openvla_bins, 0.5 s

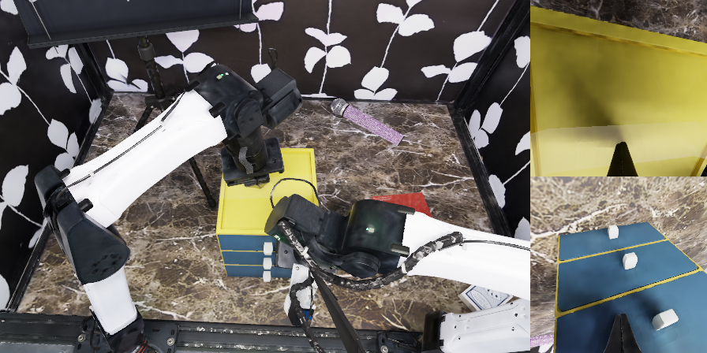R 44 136 632, -31 21 93, -94 -20 -27, 0. L -10 10 654, 14 47 87, 98 -20 -6, 0. Camera 777, 1 -58 -82

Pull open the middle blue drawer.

102 180 141 171 150 129 90 128 128 128 128 128 128 0
